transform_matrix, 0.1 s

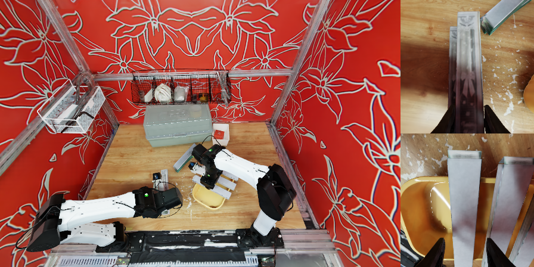R 218 -104 109, 3 1 -100, 86 -51 2, 48. L 164 115 106, 57 3 -82, 14 -99 6, 32. Camera -134 -63 859, 67 0 -74, -3 -100 -3
right matrix: 0.512 0.858 0.028 0.218 0.858 -0.513 0.014 -0.104 0.026 0.017 -1.000 0.109; gripper: 0.048
left matrix: 0.809 0.141 0.571 0.164 0.152 -0.988 0.029 0.115 0.568 0.063 -0.820 0.106; gripper: 0.032

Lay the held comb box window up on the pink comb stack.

right matrix: 0.512 0.859 -0.009 0.214 0.859 -0.512 -0.012 -0.105 -0.015 -0.001 -1.000 0.100; gripper: 0.049
left matrix: 0.801 0.150 0.579 0.164 0.114 -0.989 0.098 0.130 0.587 -0.013 -0.809 0.100; gripper: 0.025
